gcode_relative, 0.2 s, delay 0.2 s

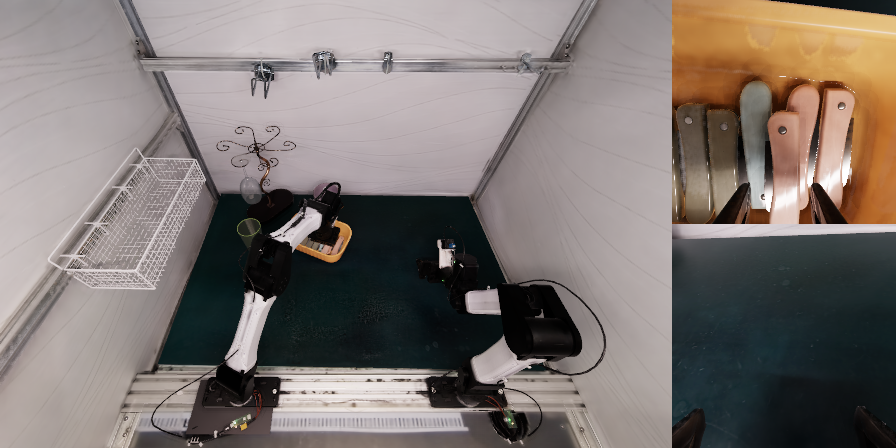R 386 -284 60, 85 17 -49, 14 -99 -10, 94. L 480 85 45, 25 -9 -96, -33 -94 0, 40. Camera -121 56 872, 64 -1 -77, 0 -100 1

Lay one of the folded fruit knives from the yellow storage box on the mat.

T2 G91 G1 X-0.4 Y0.3 Z-4.2 A0.0 B0.0 C0.0 S39.5
